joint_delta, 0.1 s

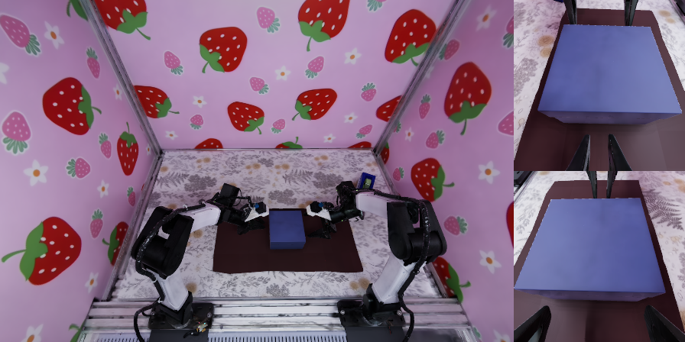R joints 5 104 57 -41 -55 -85, 288 -142 67, -4 82 -58, 100 3 -3, 88. L joints -23 102 53 -11 48 52, 288 42 69, 0 -81 -58, -100 -1 2, 16. Camera -117 60 882, 64 0 -77, -1 -100 0

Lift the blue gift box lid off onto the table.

R515484480544502543501 L480516519511492481499
